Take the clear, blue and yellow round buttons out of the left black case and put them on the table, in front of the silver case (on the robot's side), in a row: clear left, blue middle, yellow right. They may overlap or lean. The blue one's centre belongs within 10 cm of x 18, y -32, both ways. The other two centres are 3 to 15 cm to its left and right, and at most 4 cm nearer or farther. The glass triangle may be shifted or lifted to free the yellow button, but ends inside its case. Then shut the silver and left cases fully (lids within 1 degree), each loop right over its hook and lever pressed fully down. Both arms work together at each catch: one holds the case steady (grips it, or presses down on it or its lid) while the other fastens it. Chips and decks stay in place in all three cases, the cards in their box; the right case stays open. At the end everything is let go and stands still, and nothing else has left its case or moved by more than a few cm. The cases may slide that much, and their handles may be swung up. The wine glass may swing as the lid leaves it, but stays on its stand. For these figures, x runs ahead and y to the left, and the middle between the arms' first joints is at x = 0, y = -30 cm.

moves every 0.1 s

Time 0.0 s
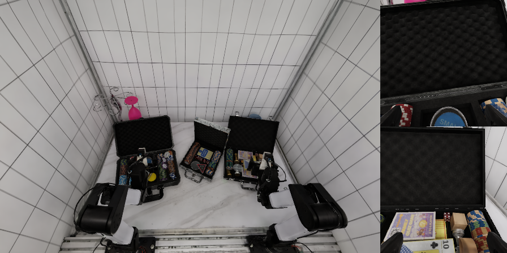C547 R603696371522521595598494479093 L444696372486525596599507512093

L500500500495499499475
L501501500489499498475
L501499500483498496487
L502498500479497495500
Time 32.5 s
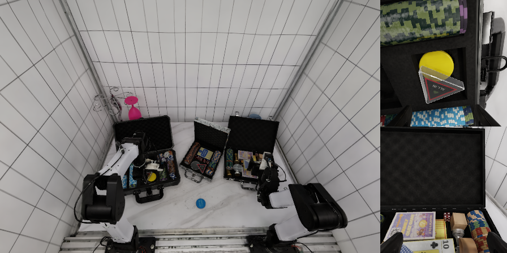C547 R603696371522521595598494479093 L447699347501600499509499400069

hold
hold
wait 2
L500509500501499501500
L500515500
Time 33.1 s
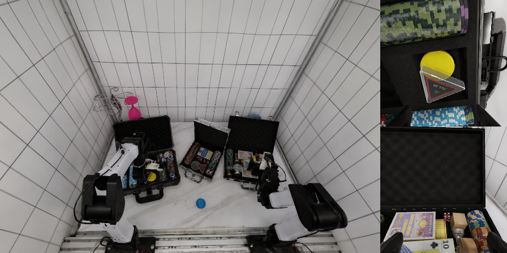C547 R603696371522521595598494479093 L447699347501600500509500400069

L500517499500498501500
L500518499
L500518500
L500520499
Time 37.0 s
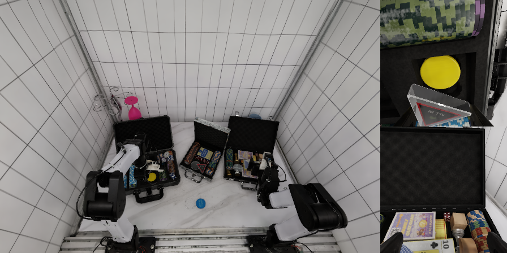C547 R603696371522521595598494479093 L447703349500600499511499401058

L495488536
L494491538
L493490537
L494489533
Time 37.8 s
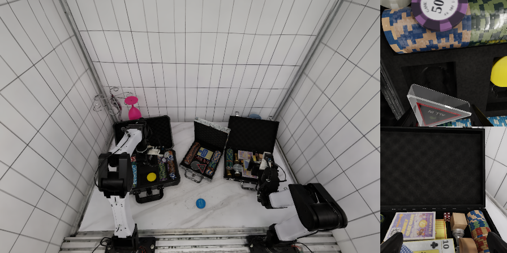C547 R603696371522521595598494479093 L444704370499600499512499401058

L497496509
L498496505
L498497502
L498499501
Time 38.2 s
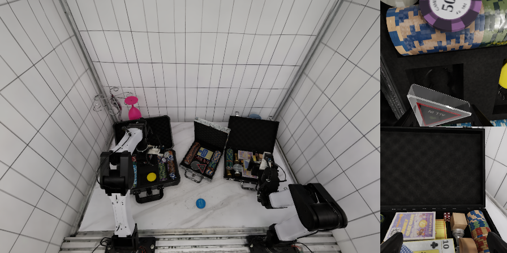C547 R603696371522521595598494479093 L444705371499600498512498401058

L498502502
L498505501
L499504502
L499501502
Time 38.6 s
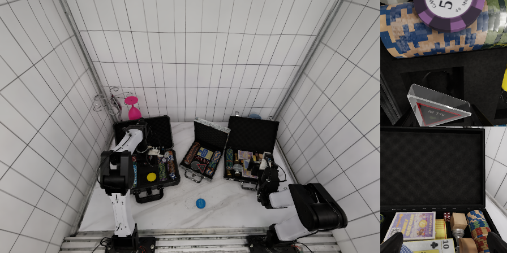C547 R603696371522521595598494479093 L444707371499600498512498401058

L499498503502502499490
L499498503502502499490
L499498503502502499490
L499498503
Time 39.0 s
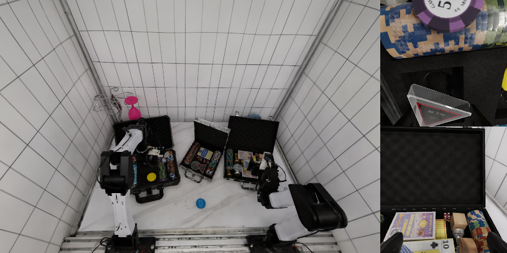C547 R603696371522521595598494479093 L444707371499600498512498401058

L499498503
L499498503
L499498503
L499498503
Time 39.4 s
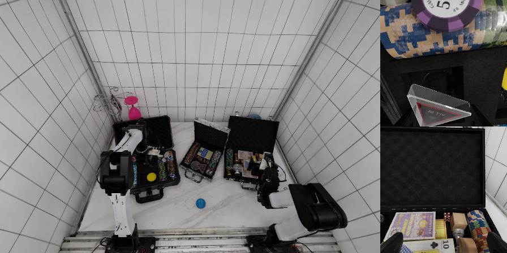C547 R603696371522521595598494479093 L444707371500600498511498401058

L499498502
L499498502502500500514
L499498502502500500513
L499498501502500500509
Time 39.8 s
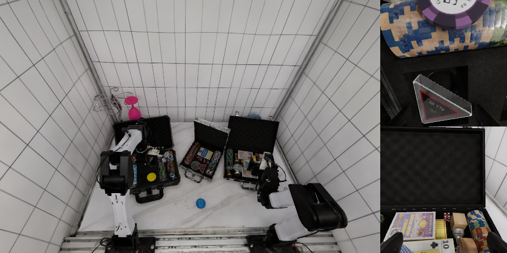C547 R603696371522521595598494479093 L443708372500600500511500401070

L501496499
L501495498
L501495498
L501495498
L501495498
L502483498
L502472497
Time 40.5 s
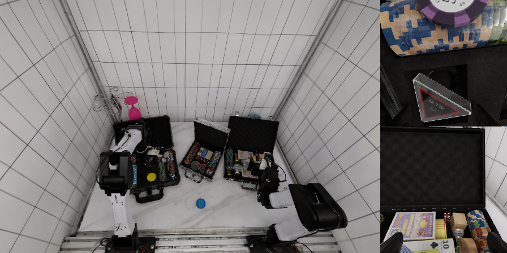C547 R603696371522521595598494479093 L443706371500600500511500401070

L503471494500494500500
L504475491500489500500
L507485482499482500500
L509492479498477500500
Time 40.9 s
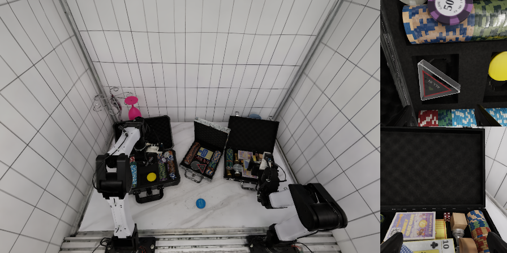C547 R603696371522521595598494479093 L444699369500600501520501402070

L511498475498474500500
L511500477499472500500
L510500478500470500500
L510499482501470500500
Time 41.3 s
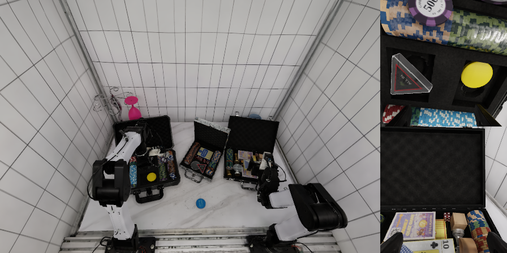C547 R603696371522521595598494479093 L447698359500600498543498410070

L510499484502469500500
L510499485502470500500
L508500491502477500500
L507500493502479500500
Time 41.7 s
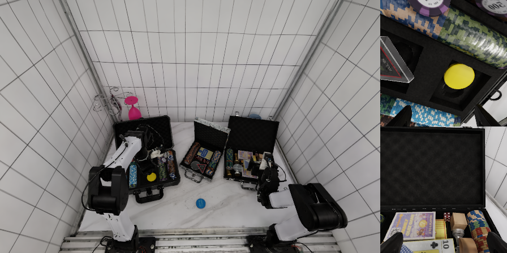C547 R603696371522521595598494479093 L449697353500600499564499423070

L507501494502480500500
L507502492501481500500
L506501496502485500500
L506501498502487500500
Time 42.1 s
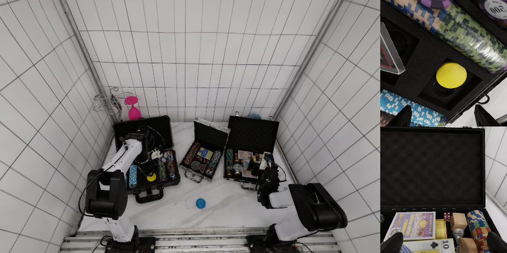C547 R603696371522521595598494479093 L451697350500600499575499434070

L505501498502488500500
L506501496501488500500
L506501495501487500500
L505501496502488500500
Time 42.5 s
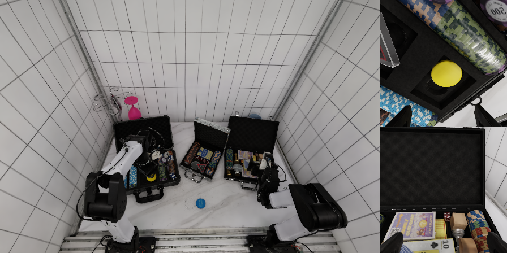C547 R603696371522521595598494479093 L452697347500600499581499442070

L504501499501491500500
L503501502502494500500
L503501504501497500500
L503501504
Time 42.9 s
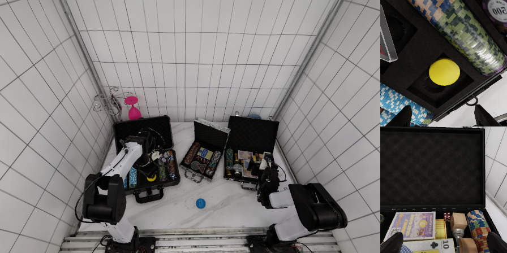C547 R603696371522521595598494479093 L452697346500600499584499446070

L503501504
L503501504
L502501504
L501501504
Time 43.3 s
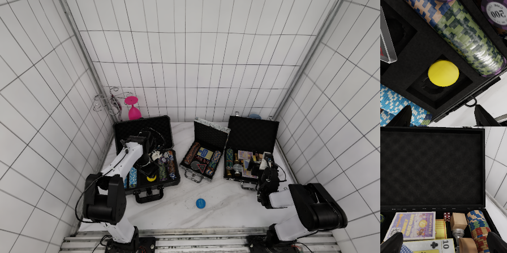C547 R603696371522521595598494479093 L453697347500600500584500446070

L500501503
L500501502
L500501502
hold
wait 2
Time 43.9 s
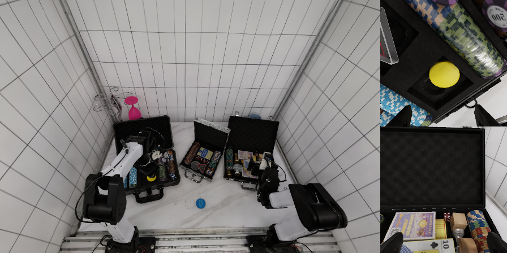C547 R603696371522521595598494479093 L453697347500600500585500447070

L501513500500500501486
L502523500500500501486
L502526498500500501492
L500527497
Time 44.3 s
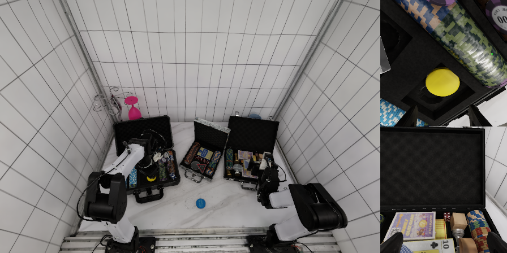C547 R603696371522521595598494479093 L454702347500600500584500446056

L499522499
L499520499
L499516498
L499515498
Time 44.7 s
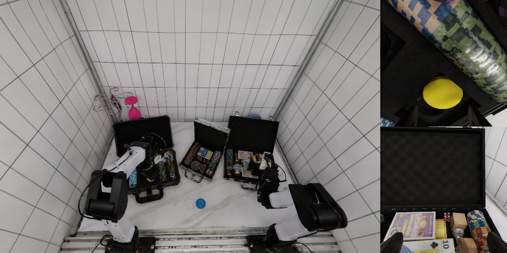C547 R603696371522521595598494479093 L454707348501600502584500446056

L499514497
L499515496
L499515495
L499514495
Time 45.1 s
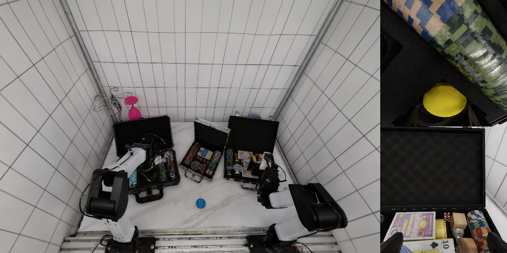C547 R603696371522521595598494479093 L453710348499600502585502447056

L499513496
L500510496
L501508496
L501507496
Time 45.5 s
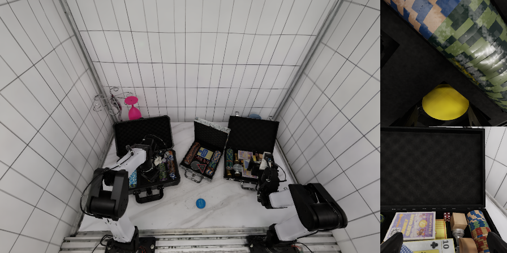C547 R603696371522521595598494479093 L453711348499600501585502447056

L501507496
L501507496
L502506496
L502504497
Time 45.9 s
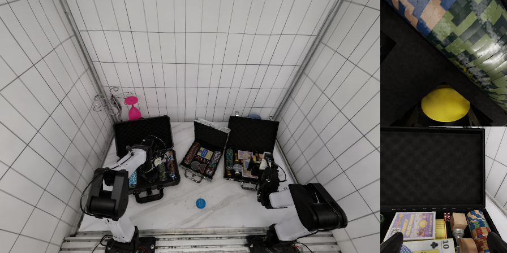C547 R603696371522521595598494479093 L453712347498600501585502447056

L502503497
L502503497499500498484
L502503497499500498484
L501503499499500499492
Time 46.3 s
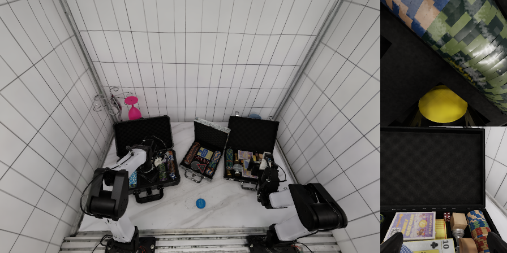C547 R603696371522521595598494479093 L453712347499600501585501447048

L500503499499500500493
L500503499499500500493
L500503498499500500493
L500503499
L500503499
L500503499
L500503499
L500503499
L500503499
L500503499
L500503499
L500491499
L500478499
L507468497
L514461495
L528465488
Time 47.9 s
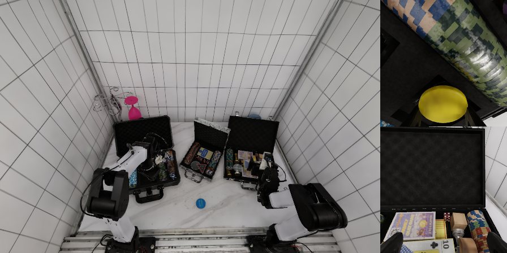C547 R603696371522521595598494479093 L456707347498600500584501446048

L537468484
L538472479
L537477479500502499490
L537481481501505499490
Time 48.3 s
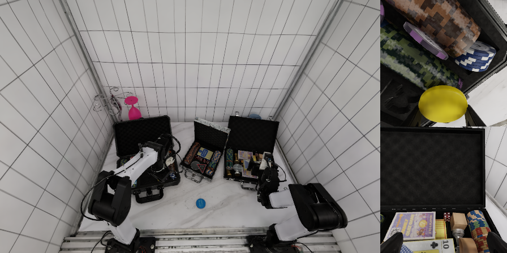C547 R603696371522521595598494479093 L468703343499600499582500442048

L538483482501508499490
L526484488502506499490
L526485489502506499490
L528487487502507500490
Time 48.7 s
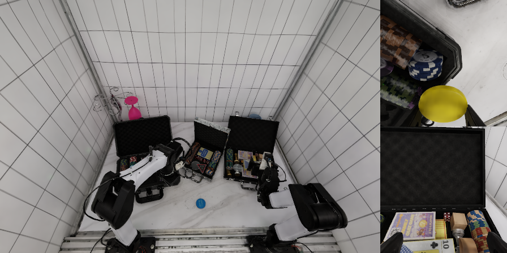C547 R603696371522521595598494479093 L481702338500600499575499434048

L535488485502510500490
L527489489501508500490
L525493490500507501490
L527495489500507502490
